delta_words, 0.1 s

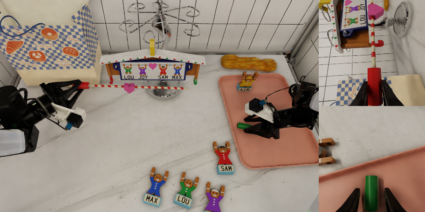R 305 688 384, -69 70 19, 24 -3 97, 39. L -239 549 437, 70 6 71, -5 100 -5, 20. Camera 714, 1 83 56, 100 -1 0

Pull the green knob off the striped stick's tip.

R right 0 tipaway 0 open 2 L close 20
